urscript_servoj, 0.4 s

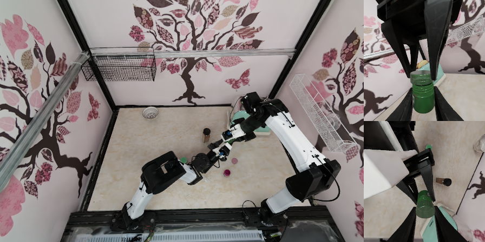R joints 16 92 99 -84 -18 -97, 292 -166 257, 12 36 -93, 89 38 26, 34. L joints -58 122 56 81 -10 24, 298 -153 215, 63 -74 25, -64 -67 -37, 32. Camera -125 74 890, 64 -1 -77, -2 -100 -1
servoj([0.2853, 1.5989, 1.7280, -1.4696, -0.3112, -1.6966]) # right
rq_move(158) # right
servoj([-1.0172, 2.1363, 0.9790, 1.4188, -0.1770, 0.4248]) # left
rq_move(164) # left

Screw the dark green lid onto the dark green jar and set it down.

servoj([0.2989, 1.5945, 1.6697, -1.4061, -0.3024, -1.6672]) # right
rq_move(200) # right
servoj([-1.0144, 2.1351, 0.9779, 1.4229, -0.1709, 0.4190]) # left
rq_move(198) # left
